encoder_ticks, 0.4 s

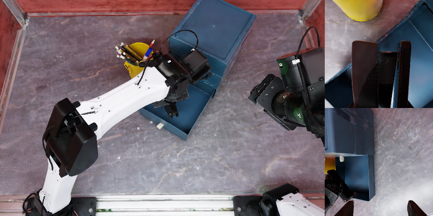R joints 21 64 81 -77 8 57, 233 -239 276, 51 4 -86, -53 -78 -34, 60. L joints -50 123 109 -68 -18 -66, 328 -5 108, 32 10 -94, 30 -95 0, 44. Camera -18 0 822, 39 1 -92, -1 -100 -1
2287,2773,2964,1172,2134,2700,60,1484,3449,3291,1275,1842,1295,44

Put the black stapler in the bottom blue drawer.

2287,2773,2964,1172,2134,2700,60,1464,3534,3435,1211,1819,1275,20
